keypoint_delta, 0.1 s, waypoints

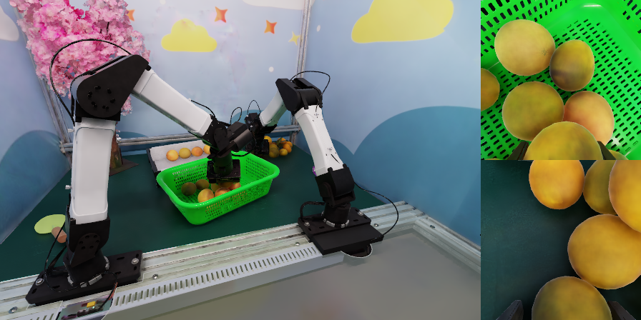R 83 411 1016, 5 74 67, 100 0 -7, 64. L -49 366 646, 1 84 55, 100 -4 3, 51. Camera 432, 0 40 91, 100 0 0

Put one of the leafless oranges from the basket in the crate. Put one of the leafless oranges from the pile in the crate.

R502501500506499501492500503 L500483495493501498513501500
